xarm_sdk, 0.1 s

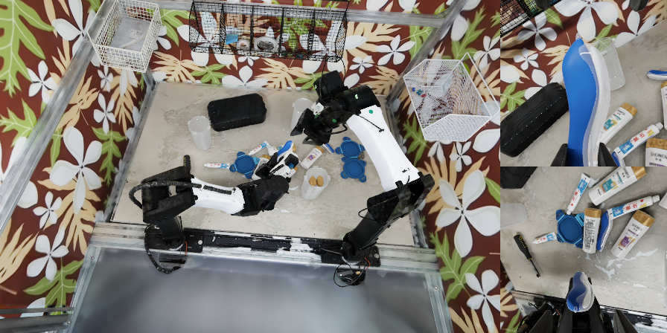R 298 -88 266, 13 43 -89, -25 -86 -45, 47. L 266 -31 183, 97 -20 -16, -25 -86 -45, 22. Camera -178 43 944, 47 2 -88, 7 -100 2
right.set_servo_cartesian([298.2, -87.7, 266.2, -153.0, -0.2, -16.3])
right.set_gripper_position(428)
left.set_servo_cartesian([266.5, -31.0, 182.5, -109.6, -61.5, -84.2])
left.set_gripper_position(201)

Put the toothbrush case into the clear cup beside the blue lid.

right.set_servo_cartesian([296.4, -86.2, 264.1, -152.9, 0.7, -15.9])
right.set_gripper_position(436)
left.set_servo_cartesian([266.3, -31.0, 183.0, -109.6, -61.6, -84.2])
left.set_gripper_position(163)
